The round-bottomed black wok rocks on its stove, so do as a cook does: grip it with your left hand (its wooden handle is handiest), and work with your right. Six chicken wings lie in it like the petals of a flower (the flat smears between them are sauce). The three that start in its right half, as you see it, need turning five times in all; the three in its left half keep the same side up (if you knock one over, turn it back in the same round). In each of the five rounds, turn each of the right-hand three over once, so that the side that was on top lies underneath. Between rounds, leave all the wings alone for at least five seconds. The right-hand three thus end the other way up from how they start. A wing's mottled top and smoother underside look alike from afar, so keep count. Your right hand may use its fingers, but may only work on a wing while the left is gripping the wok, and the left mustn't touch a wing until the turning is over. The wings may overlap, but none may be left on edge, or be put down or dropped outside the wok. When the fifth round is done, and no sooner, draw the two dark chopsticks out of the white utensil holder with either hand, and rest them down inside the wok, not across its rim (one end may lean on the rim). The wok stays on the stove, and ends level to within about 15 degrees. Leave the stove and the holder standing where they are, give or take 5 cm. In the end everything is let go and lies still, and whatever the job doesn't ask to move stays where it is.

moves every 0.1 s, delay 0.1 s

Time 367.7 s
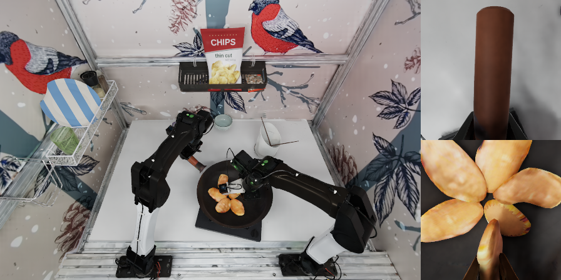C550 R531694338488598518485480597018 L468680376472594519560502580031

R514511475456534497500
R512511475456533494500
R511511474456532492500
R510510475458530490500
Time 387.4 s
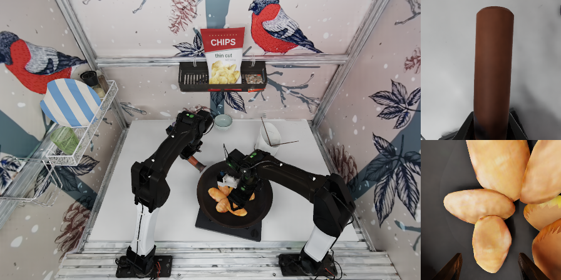C550 R523697326478595476552532579061 L468680376472594519560502580031

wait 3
R495501498501499492494
R491501497502497484494
R492503497502497486489
R498504492501499490492
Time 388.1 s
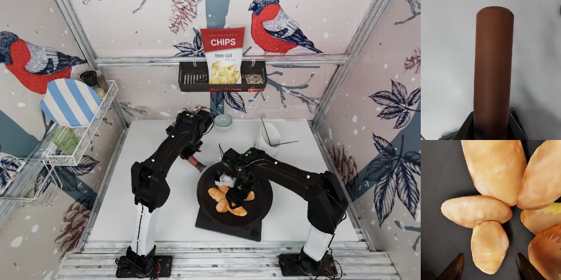C550 R522697327483596477553528580056 L468680376472594519560502580031

R507507491500501493495
R507509491500502495500
R505513491499502497500
R504515490
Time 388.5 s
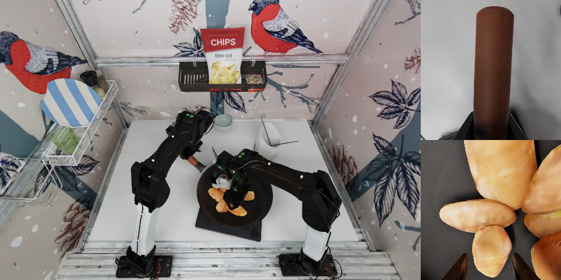C550 R521699326491597478553523581048 L468680376472594519560502580031

R500514491
R498513491
R497512492
R497510492
